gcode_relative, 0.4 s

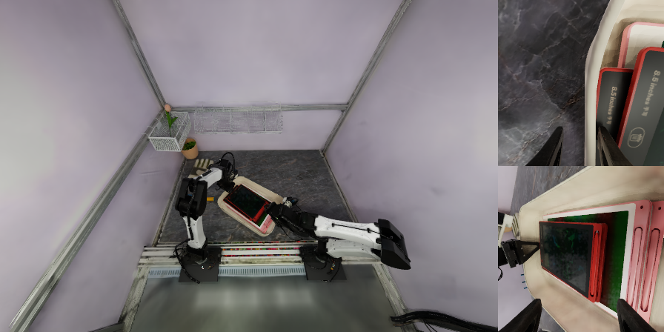R 187 -51 125, 60 41 -69, -41 -58 -70, 71. L 371 187 38, 11 -15 -98, -54 -84 7, 31. Camera -110 62 879, 63 -1 -78, -1 -100 0

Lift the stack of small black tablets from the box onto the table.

T1 G91 G1 X8.8 Y11.8 Z-18.4 A0.2 B-0.1 C-1.0 S70.0
T2 G91 G1 X-9.6 Y2.4 Z-7.8 A0.0 B2.2 C0.1 S30.2
